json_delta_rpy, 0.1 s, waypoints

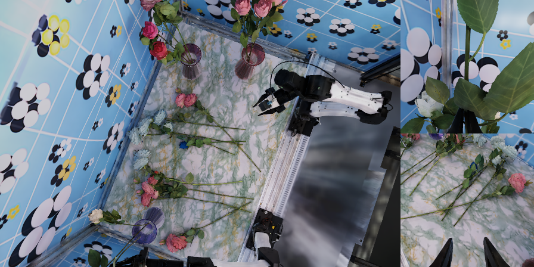R 242 -193 234, 49 58 -65, 77 -64 1, 36. L 513 440 505, 96 26 7, 25 -96 10, 4. Camera 405 40 1210, 2 -6 -100, -93 -36 0

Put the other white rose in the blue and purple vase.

{"right": {"position": {"x": -0.9, "y": 0.7, "z": 0.2}, "rotation": {"roll": 0.5, "pitch": 0.1, "yaw": -0.7}, "grip": 0.39}, "left": {"position": {"x": -0.4, "y": -2.2, "z": -12.7}, "rotation": {"roll": 0.4, "pitch": 0.3, "yaw": 0.2}, "grip": 0.00}}
